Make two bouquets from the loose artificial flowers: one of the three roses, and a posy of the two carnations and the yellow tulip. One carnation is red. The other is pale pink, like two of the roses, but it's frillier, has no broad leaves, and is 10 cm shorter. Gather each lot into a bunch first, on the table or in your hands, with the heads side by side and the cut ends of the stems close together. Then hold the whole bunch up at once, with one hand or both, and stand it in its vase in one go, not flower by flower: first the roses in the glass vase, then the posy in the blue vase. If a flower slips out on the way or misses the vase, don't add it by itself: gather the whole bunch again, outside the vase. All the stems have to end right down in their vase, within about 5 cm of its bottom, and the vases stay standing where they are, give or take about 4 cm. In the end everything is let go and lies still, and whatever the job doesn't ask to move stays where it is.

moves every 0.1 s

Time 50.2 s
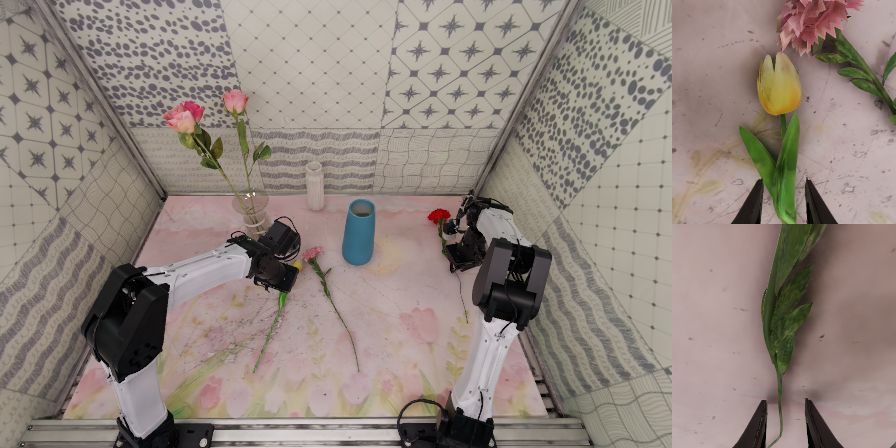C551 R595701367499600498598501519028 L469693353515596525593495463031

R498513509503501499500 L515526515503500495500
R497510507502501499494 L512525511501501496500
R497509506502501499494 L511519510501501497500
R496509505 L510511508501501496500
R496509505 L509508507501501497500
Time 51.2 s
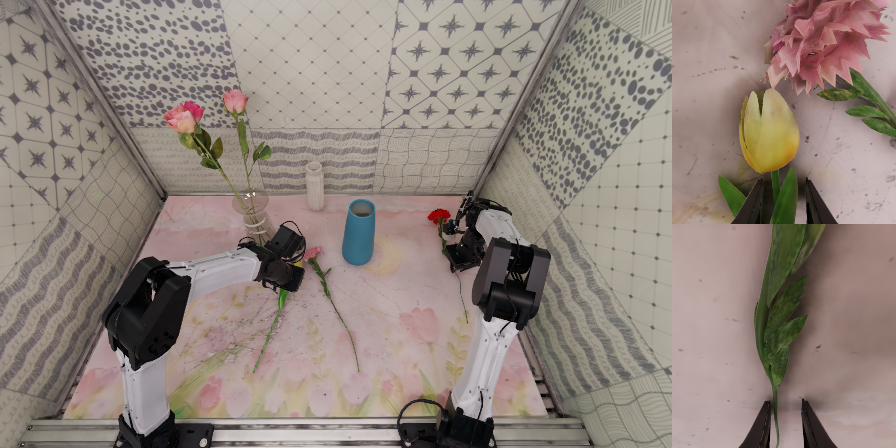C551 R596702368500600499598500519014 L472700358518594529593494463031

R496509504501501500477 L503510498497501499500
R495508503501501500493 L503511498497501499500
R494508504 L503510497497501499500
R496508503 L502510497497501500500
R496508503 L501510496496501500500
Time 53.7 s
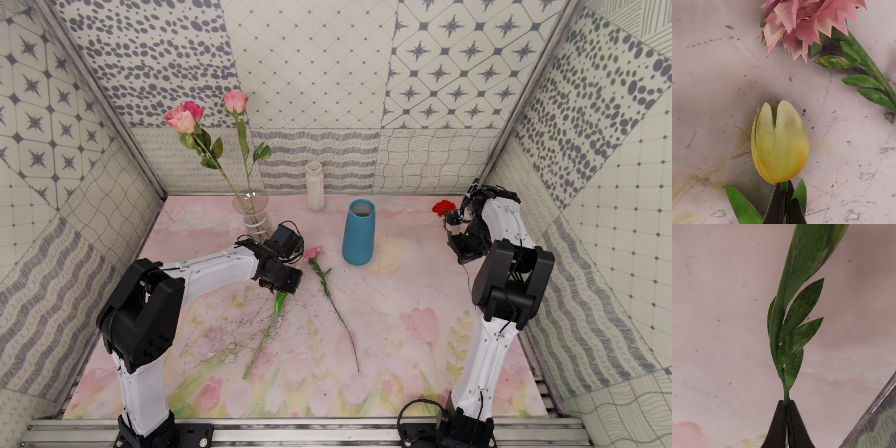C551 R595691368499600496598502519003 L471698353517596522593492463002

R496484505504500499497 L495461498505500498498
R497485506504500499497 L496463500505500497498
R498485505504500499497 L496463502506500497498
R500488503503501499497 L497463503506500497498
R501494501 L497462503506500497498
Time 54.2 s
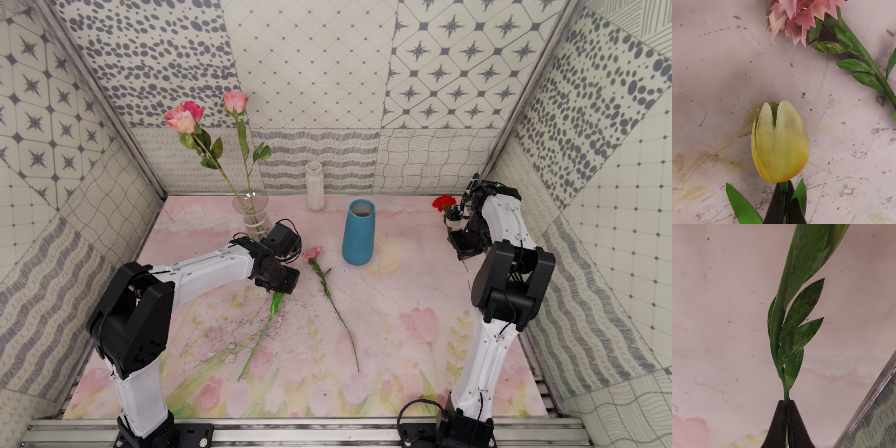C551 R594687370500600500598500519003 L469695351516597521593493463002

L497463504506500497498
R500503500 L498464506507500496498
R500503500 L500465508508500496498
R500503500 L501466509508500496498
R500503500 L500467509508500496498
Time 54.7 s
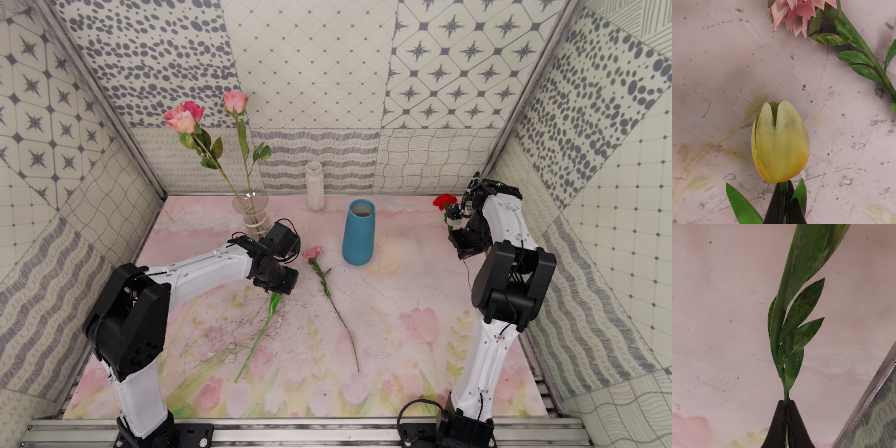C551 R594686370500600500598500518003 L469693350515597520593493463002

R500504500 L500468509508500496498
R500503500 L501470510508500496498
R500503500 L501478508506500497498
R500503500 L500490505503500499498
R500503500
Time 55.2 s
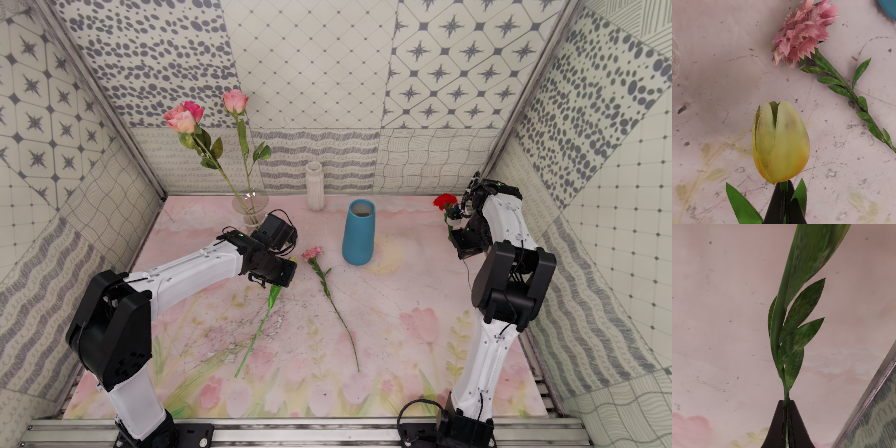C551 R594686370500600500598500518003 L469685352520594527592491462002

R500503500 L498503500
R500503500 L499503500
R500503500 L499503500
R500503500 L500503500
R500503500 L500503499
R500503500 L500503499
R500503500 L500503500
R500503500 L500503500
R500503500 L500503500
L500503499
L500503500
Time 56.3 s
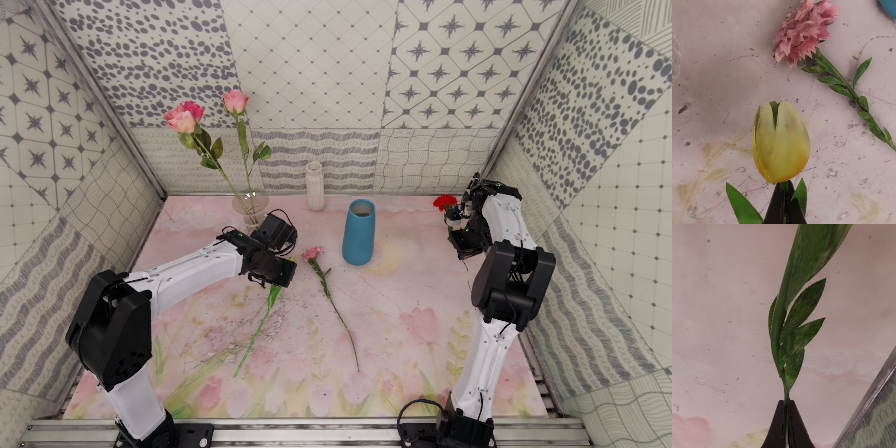C551 R594687370500600499598500518003 L469685352520594527592492462002

L500503500
L500502500
L500502500
L500502499
L500502500
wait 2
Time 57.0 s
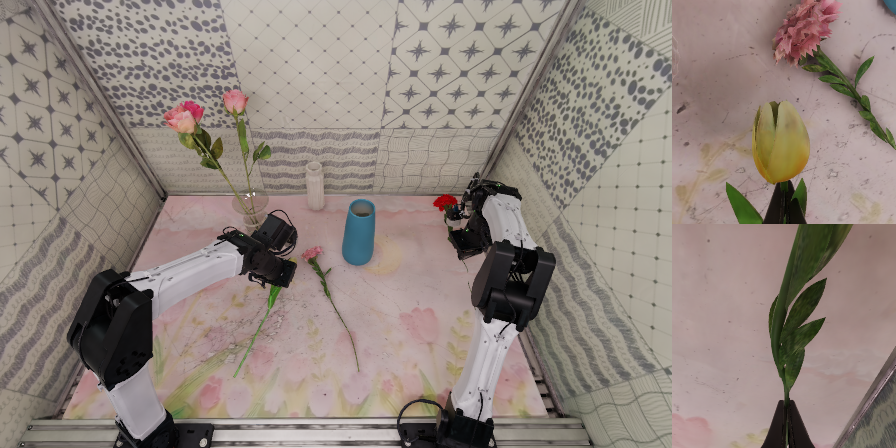C551 R594687370500600499598500518003 L469685352519595526592492462002

hold
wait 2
R494489499 L498489500501500500498
R489478498500499500497 L495479500503500499498
R478469495501498500497 L489472500507501498498
R469464491 L483466500511501497498
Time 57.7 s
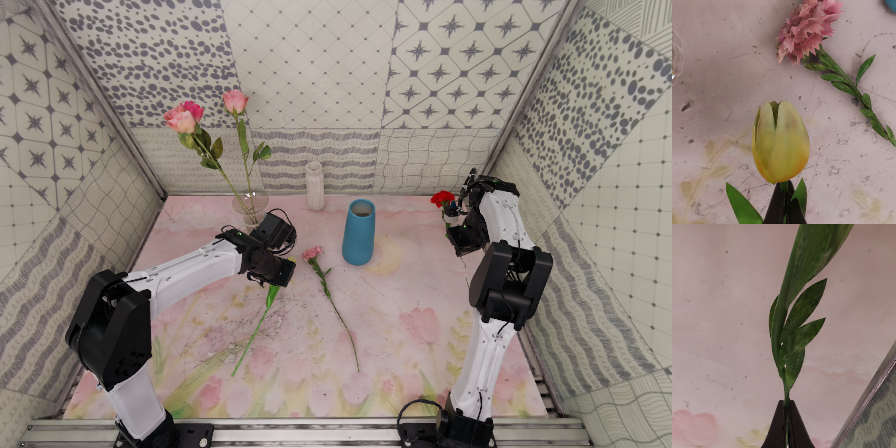C551 R591684371500600500598500520003 L468683352519594527592492462002

R470467488501499500497 L481465499512501497498
R469460486503499499497 L482467498513501497498
R469456484505499499497 L483472499513502497498
R466456482505499499497 L482474498513502497498
R475467484503500499497 L487479500510501497498
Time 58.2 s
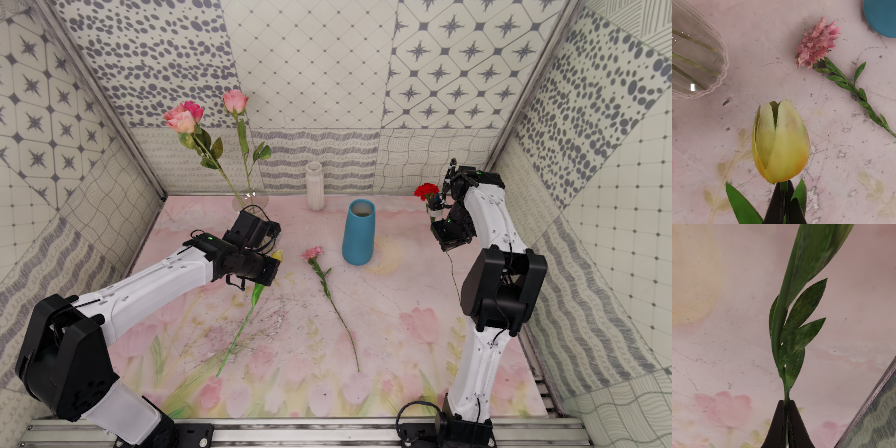C551 R577673369501600503597498525003 L460674351522590537592493461002

R476469485504500500497 L489475501511501497498
R475469484504500500497 L489474500512501497498
R470464482506499500497 L484472497513501497498
R477467485506499500497 L488475499511501497498
R476466485507498500497 L488474500512501497498
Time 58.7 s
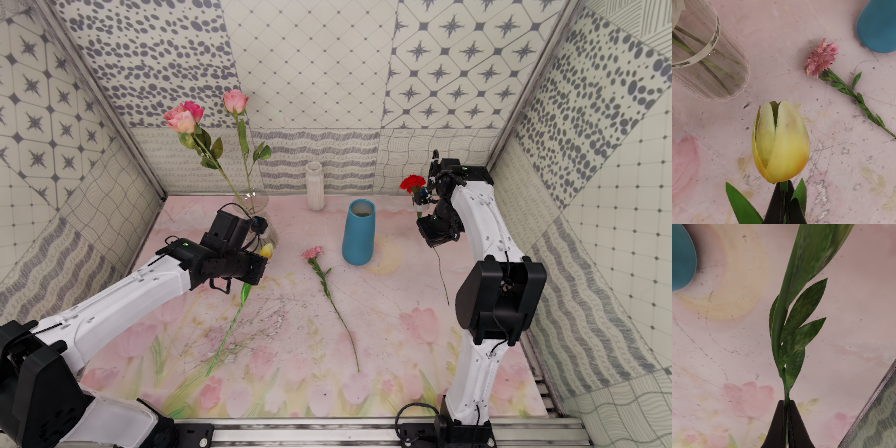C551 R566664366501600509596496528003 L455666350525585546592495460002

R476467484507499501497 L488476499512502497498
R471465483507498501497 L484475496513501497498
R477470485506498501497 L489477498512501497498
R476469484507498502497 L490476499512501496498
R475468484508498502497 L490479499512502496498
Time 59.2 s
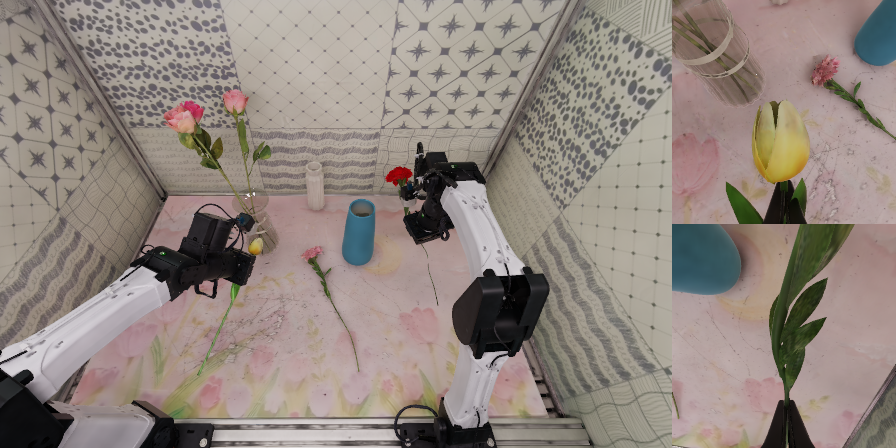C551 R556656363500599515594495532003 L450660349526580555592498460002

R470465482509497503497 L486479496513501496498
R477471484508498502497 L492480497511502496498
R475474483507497502497 L495480498512502496498
R473478483506497503497 L495482499511502496498
R467477481506496503497 L492484496511502495498
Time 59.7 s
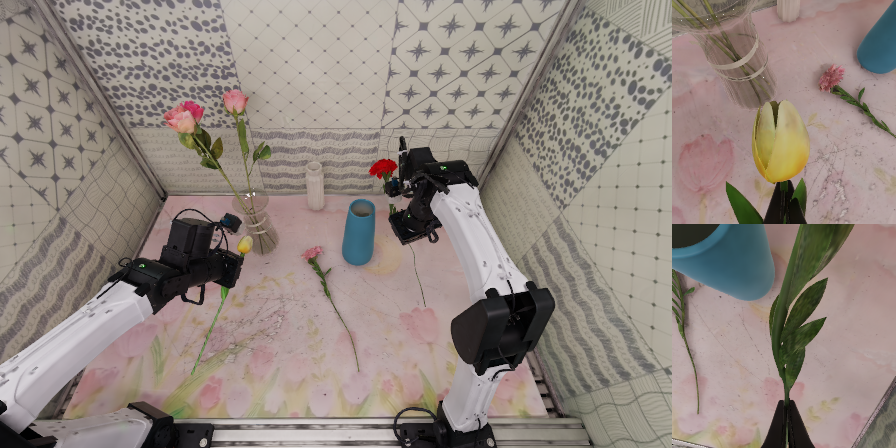C551 R543649359496597522592495538003 L445657348527574561592500461002

R474480484506497503497 L495484497510502496498
R474483484505497503497 L500486499508502496498
R472488484504496503497 L504489501506503497498
R465490484503495503497 L504492500505502497498
R459497484502494503497 L504492500505502497498
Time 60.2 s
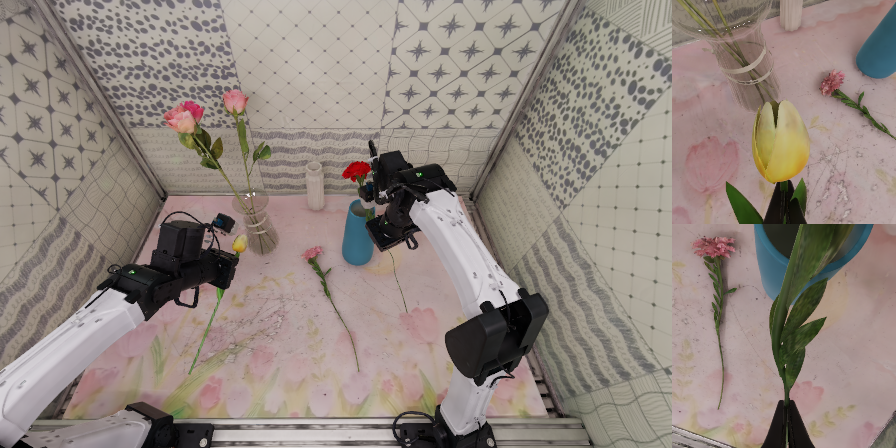C551 R529647354492597523588496547003 L443655347528571564592500460002

R461502486501496502497 L503492500505502497498
R463507488499497502497 L503493500504502498498
R477506493 L502493500503501498498
R478515495497499500497 L501496501
R476522496496500499497
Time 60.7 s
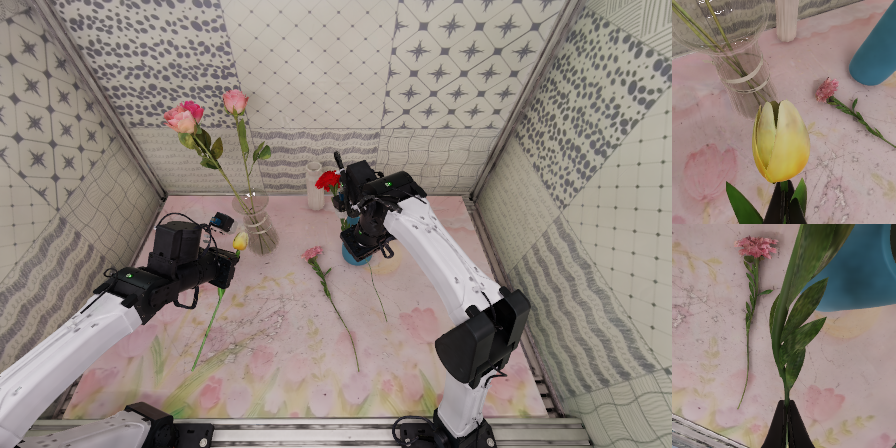C551 R516649349490597520585498552003 L444653347531568567591499459002

R470528494495499498497
R476522495496499499497 L499502499
R479524495496500498497 L499502499
R481525495495500498497
R477532492494500497497
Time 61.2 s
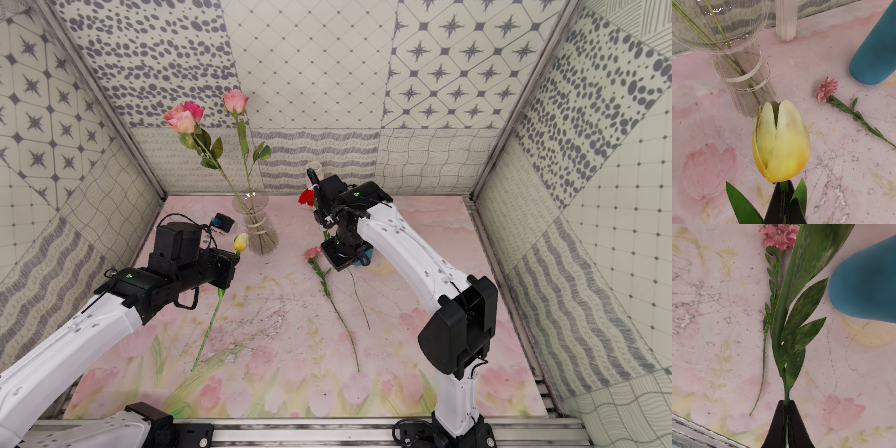C551 R506659347492599513583499555003 L444653347531568566591499459002

R482526493495499497497
R483528492495500497497
R485529492495501497497
R482535490494501496497
R486529491495500497497
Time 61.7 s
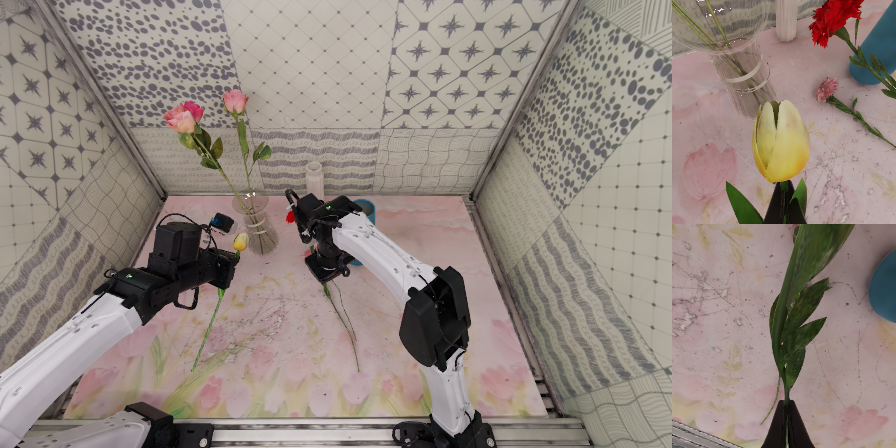C551 R497671344497600505582500557003 L444653347531568566591499459002

R489531491496500497497
R492533492497501498497
R490538491496501498497
R491545493497500498497
R494548496
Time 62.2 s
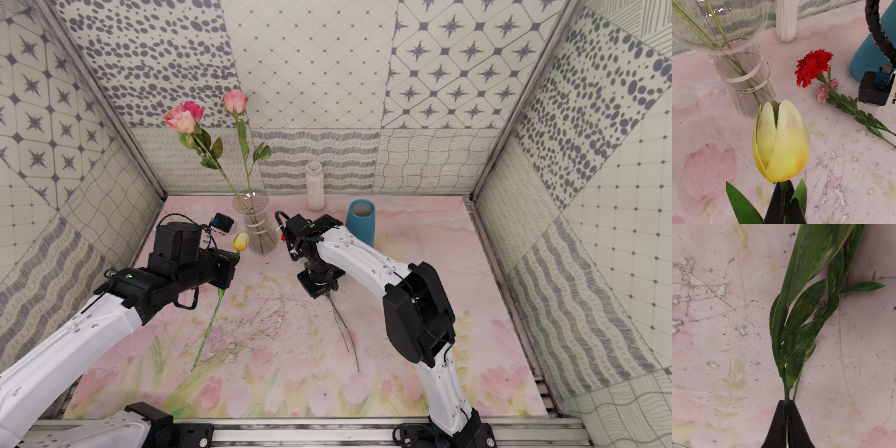C551 R494686340501600500581499558003 L444653347531568566591499459002

R498535499
R498529502
R496526504502501502497
R498525502
R499524501
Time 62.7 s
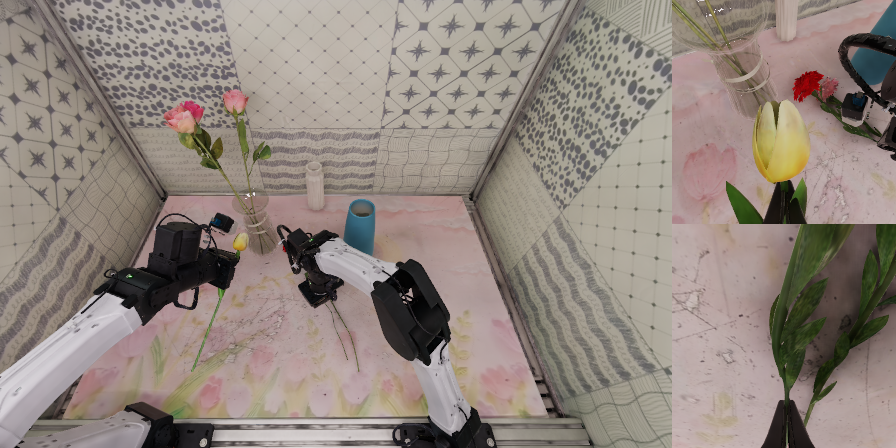C551 R493697340501600500581499558003 L444653347531568566591499459002

R500518500
R500513500
R501509499
R502508498
R503507497499501500514
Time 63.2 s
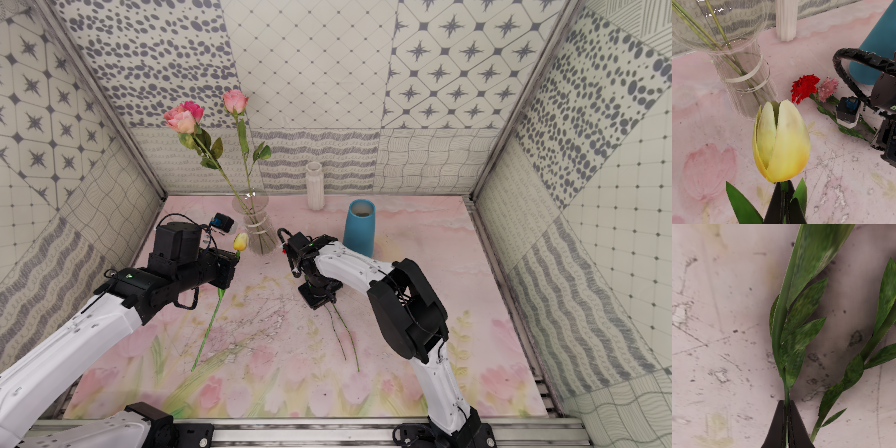C551 R493700341500600501581499558004 L444653347531568566591499459002

R503506497499501499512
R503505497499501499509
R503505497
R503505497
R503504497
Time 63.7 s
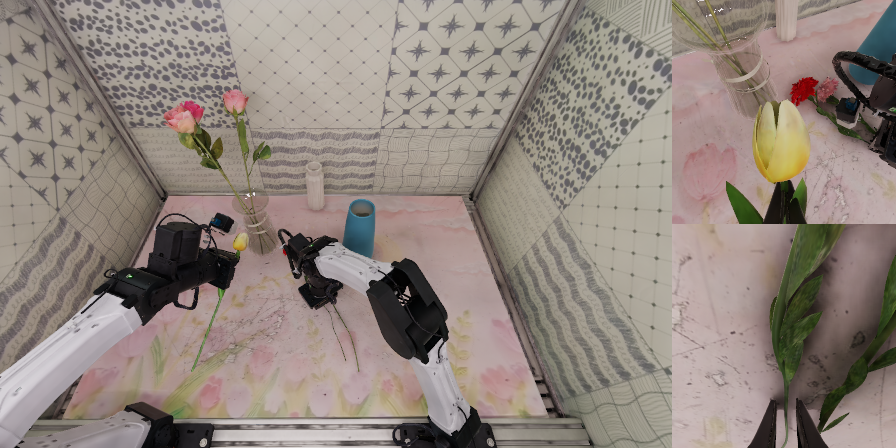C551 R493701341500600501582499557015 L444653347531568566591499459002

R503497498
R502490499
R501480499
R501473500
R500469502
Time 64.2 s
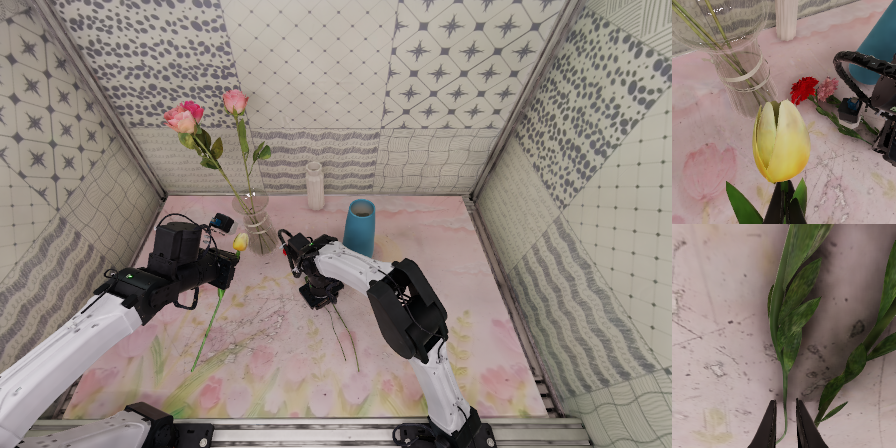C551 R494699340502600499582499557015 L444653347531568566591499459002

R501470504501502501533
R503472504501503501533
R503473505501503502517
R503474506501503502500
R503475507502503502500
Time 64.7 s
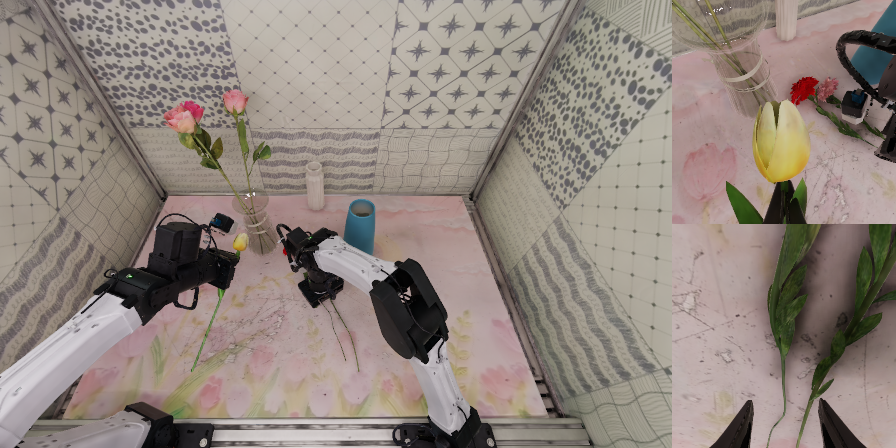C551 R494695341502600498583499556047 L444653347531568566591499459002

R504475508502504502500
R504476507502504502500
R503478505502503502500
R502480504502502502500
R501482503
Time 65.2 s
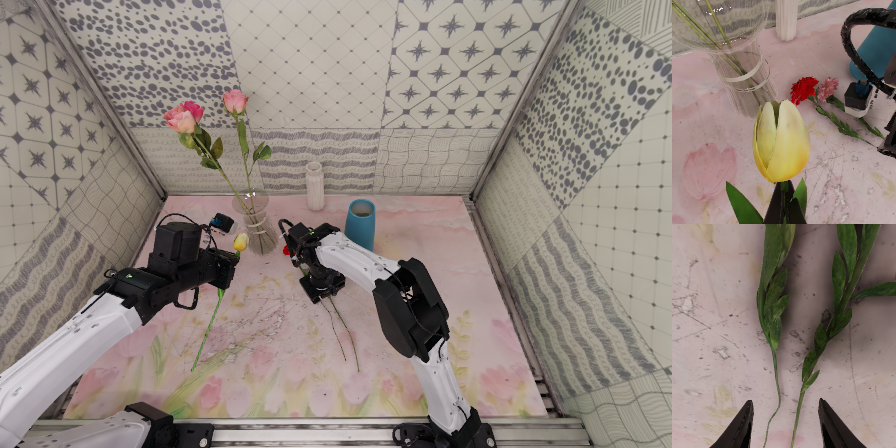C551 R495693342503600498585499553047 L444653347531568566591499459002

R500482504502501502500
R500482505502501503500
R500482505502501503500
R500485503502500502500
R500488502
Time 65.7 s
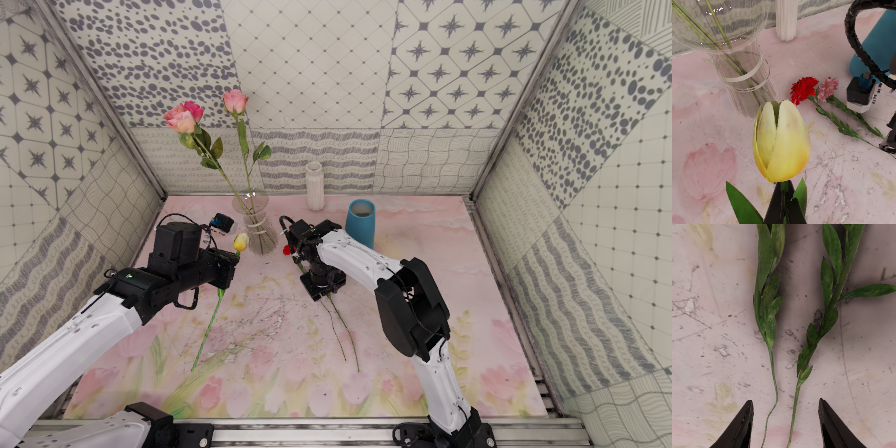C551 R495691343502600498585499552047 L444653347531568566591499459002

R499490501
R499493501
R499497500
hold
hold
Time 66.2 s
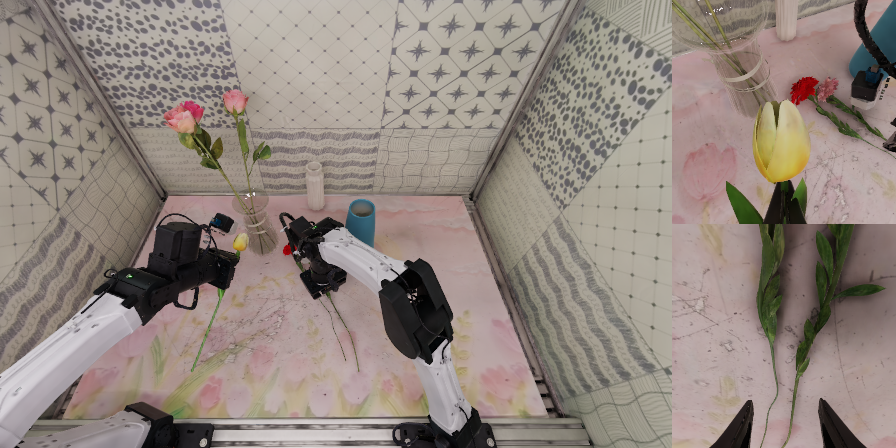C551 R495688343501600500585499552047 L444653347531568566591499459002

hold
R501515499
R502528498
R502537498
R501538499
R498532503
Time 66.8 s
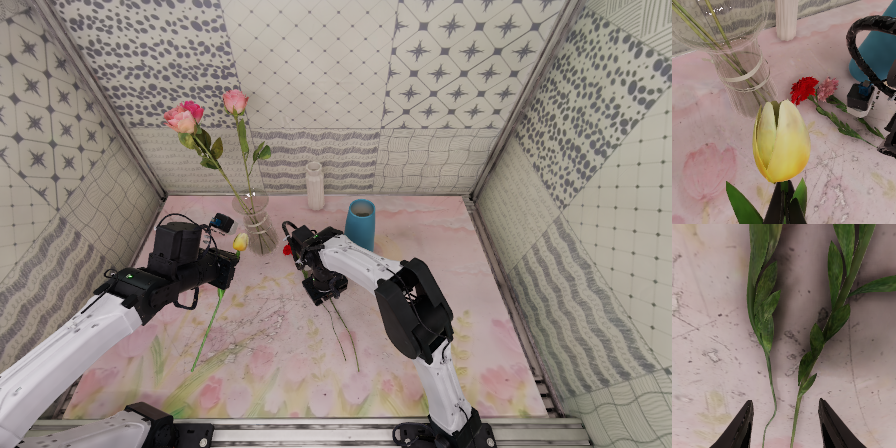C551 R496696342501600500585499552047 L444653347531568566591499459002

R498530503
R499527502
R500526500
R501526498
R503527497497499498500
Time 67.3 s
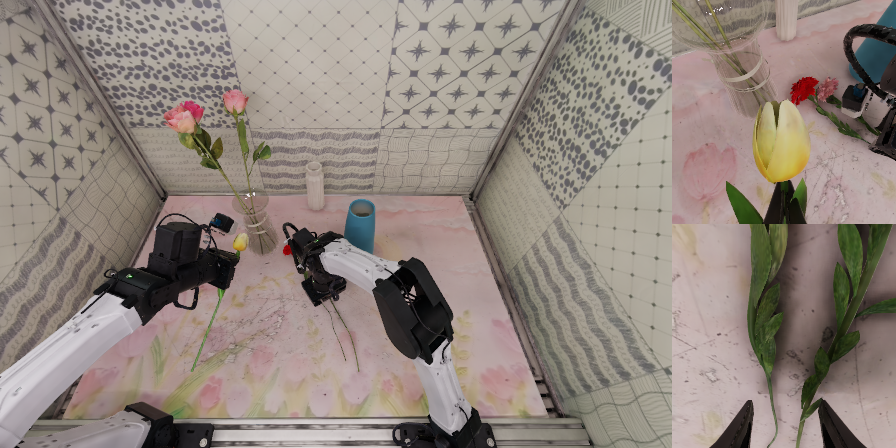C551 R495698343498600503585500552047 L444653347531568566591499459002

R504526496497499498500
R504525496496499497500
R504524496496499497500
R504523496496499497500
R504522496496499497460
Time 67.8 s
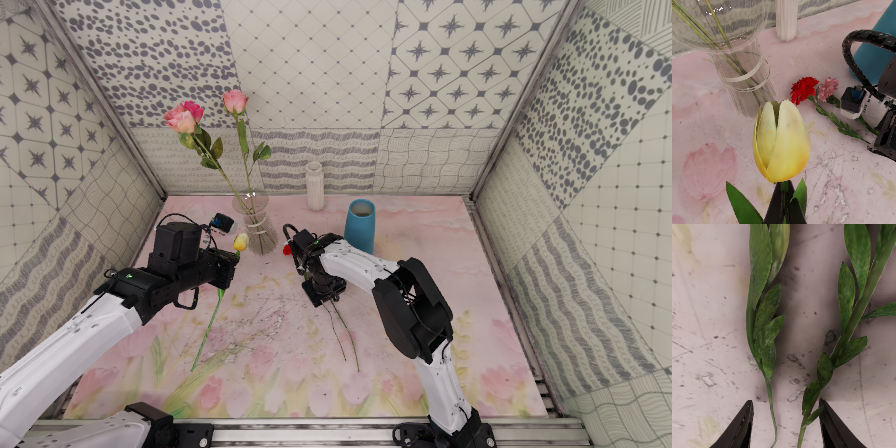C551 R495700343498600503585500553037 L444653347531568566591499459002

R504522496496500497460
R504519496497500497473
R504515496497500498491
R504514496497500498494
R504514495497500498495
